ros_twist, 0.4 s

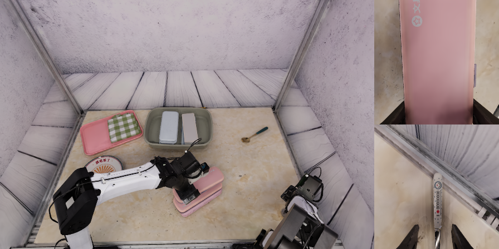R 188 -498 35, 35 -44 -83, -79 -62 0, 39. L 220 -57 94, 16 -32 -93, -87 -49 2, 74. Camera -120 -50 890, 65 0 -76, -2 -100 -1

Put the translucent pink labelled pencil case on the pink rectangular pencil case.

right_twist: {linear: {x: -0.003, y: 0.003, z: -0.023}, angular: {x: 0.00, y: 0.00, z: 0.00}}
right_gripper: {position: 0.038}
left_twist: {linear: {x: -0.012, y: -0.013, z: -0.036}, angular: {x: -0.01, y: 0.01, z: 0.01}}
left_gripper: {position: 0.033}
